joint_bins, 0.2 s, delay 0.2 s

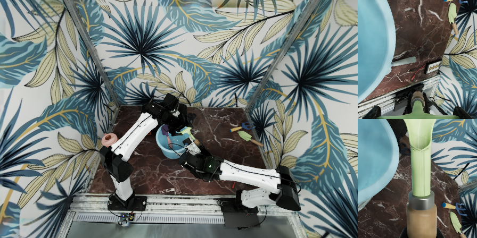R joints 70 80 62 -43 64 12, 247 -76 229, 91 -11 -41, 22 -72 66, 22. L joints -34 103 113 -68 32 -56, 308 -2 288, 7 -67 -74, 21 -72 67, 72. Camera -97 47 886, 62 -1 -78, 1 -100 3

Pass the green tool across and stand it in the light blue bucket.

128 128 128 128 128 128 142 128 130 128 128 129 130 83
